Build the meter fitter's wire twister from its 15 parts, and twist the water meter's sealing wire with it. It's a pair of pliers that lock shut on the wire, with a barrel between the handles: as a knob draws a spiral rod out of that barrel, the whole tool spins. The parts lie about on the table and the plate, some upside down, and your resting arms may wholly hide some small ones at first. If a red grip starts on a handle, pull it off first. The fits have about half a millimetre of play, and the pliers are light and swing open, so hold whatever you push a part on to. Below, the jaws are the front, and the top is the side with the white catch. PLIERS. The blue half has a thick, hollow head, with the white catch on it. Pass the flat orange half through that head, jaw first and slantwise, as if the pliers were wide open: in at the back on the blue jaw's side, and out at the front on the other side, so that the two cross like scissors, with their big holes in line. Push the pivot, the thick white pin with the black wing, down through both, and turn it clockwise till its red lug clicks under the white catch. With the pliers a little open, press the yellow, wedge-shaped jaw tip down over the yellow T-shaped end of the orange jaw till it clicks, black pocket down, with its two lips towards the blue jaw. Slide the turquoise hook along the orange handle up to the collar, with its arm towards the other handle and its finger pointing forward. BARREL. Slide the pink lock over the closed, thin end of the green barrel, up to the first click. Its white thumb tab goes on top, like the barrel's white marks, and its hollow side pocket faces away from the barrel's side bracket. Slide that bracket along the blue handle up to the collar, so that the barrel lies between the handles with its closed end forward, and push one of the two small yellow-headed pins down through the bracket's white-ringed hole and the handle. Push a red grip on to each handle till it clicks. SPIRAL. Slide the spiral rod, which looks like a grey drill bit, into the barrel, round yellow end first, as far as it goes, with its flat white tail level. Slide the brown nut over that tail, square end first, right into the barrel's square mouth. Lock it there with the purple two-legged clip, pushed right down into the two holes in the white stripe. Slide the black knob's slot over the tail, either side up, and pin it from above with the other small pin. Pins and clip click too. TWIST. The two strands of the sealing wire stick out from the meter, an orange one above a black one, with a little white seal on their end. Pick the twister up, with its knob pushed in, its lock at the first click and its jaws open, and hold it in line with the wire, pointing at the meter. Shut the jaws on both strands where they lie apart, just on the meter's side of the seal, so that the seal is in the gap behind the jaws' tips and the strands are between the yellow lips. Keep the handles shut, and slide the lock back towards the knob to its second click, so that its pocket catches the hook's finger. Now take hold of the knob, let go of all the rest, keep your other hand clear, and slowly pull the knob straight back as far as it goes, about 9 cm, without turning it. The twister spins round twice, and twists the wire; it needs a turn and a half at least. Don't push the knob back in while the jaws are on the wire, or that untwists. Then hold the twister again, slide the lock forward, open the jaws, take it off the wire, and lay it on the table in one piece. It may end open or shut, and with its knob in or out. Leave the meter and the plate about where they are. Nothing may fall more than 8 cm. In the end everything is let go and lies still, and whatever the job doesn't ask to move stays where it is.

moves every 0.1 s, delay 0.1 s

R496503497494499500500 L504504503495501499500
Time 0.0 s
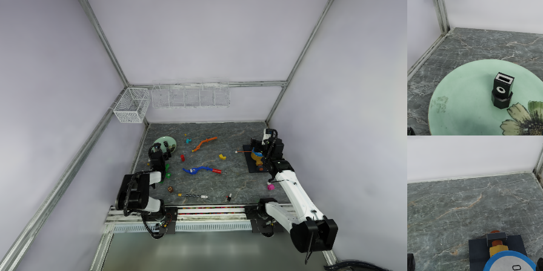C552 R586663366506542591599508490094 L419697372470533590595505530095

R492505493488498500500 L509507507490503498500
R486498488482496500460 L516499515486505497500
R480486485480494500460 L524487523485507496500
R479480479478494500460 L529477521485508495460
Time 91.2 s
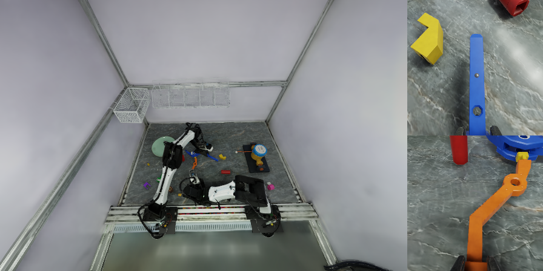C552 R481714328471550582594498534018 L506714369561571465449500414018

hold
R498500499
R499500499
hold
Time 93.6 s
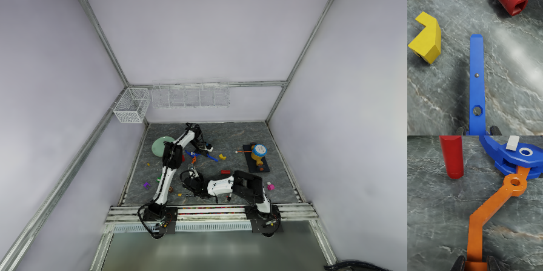C552 R479714337470551581593498536018 L505714368560571464449499414018

R498500500 L501499502
R498500500 L501499502
R498500500 L501499502
L501500502
L501501502
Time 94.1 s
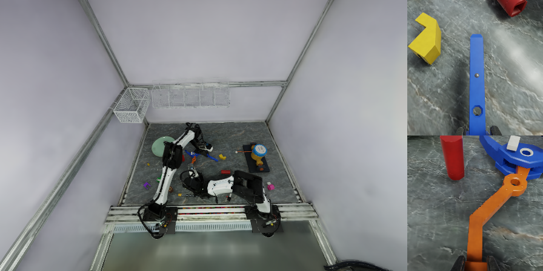C552 R479714337470550581593498536018 L506713369561571464449500414018

R499502499 L501502501
R500502499 L501502500
R501503499 L500503500
R501503499 L500503500
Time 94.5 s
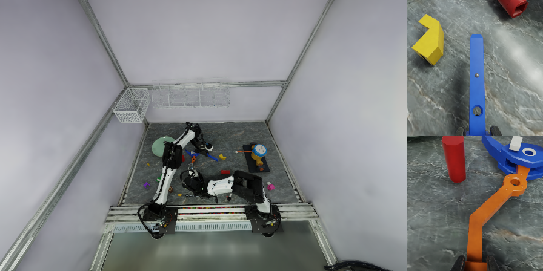C552 R479713337469550581593499536018 L506713369561571464449500414018

R501503499 L500503500
R501502499 L501503500
R503499501500500498490 L501503499
R504496503501501498490 L501503498
R502497505 L501503498498500500490
R500498508501500499490 L501502497
R500498511 L501502497
R499497512 L500503497
R497497512 L500503497
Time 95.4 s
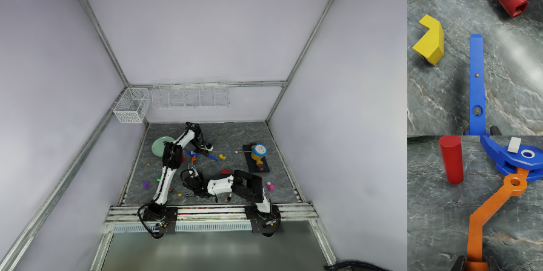C552 R479714339470550582593498536018 L506713369561571465449500414018

R495496511500498500490 L500503497
R499495510500496501490 L500503497
R503495509500494501490 L499503498
R505496509500493501490 L499503498
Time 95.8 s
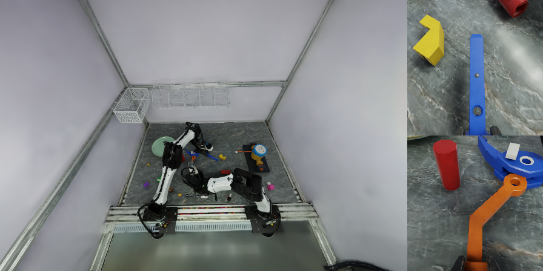C552 R479714342469549581593498537018 L506713369561571465449501414018

R507495508500492500490 L500503498
R507493508500491500490 L500500497
R507490510500492501490 L499498497
R505490507500494501490 L499497497
